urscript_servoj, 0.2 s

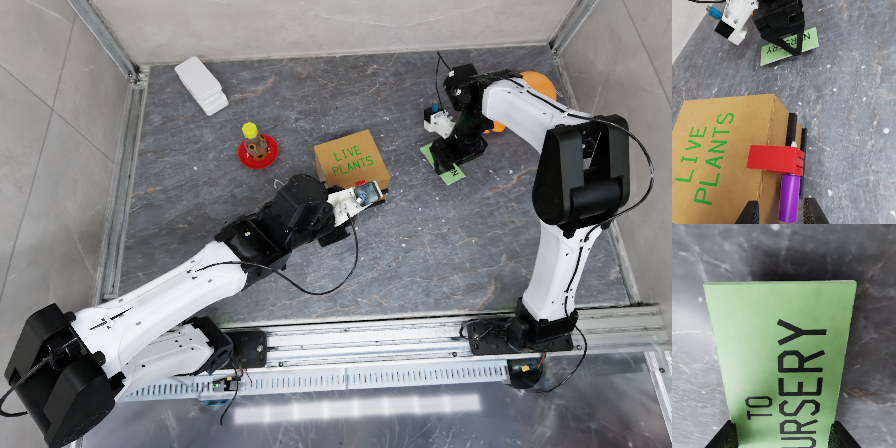R joints 11 123 92 -62 -4 -15, 385 -218 34, -7 5 -100, 43 -90 -8, 51. L joints -48 72 41 -6 1 27, 248 23 170, 51 -62 -60, -86 -38 -34, 23. Camera -21 53 804, 34 0 -94, -5 -100 -2
servoj([0.1990, 2.1554, 1.5990, -1.0744, -0.0643, -0.2559]) # right
rq_move(118) # right
servoj([-0.8325, 1.2592, 0.7215, -0.1129, 0.0247, 0.4734]) # left
rq_move(193) # left

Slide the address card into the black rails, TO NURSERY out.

servoj([0.1443, 1.9640, 1.6579, -1.2358, -0.3083, 0.0464]) # right
rq_move(231) # right
servoj([-0.8650, 1.3585, 0.9364, -0.1929, 0.0724, 0.0568]) # left
rq_move(195) # left
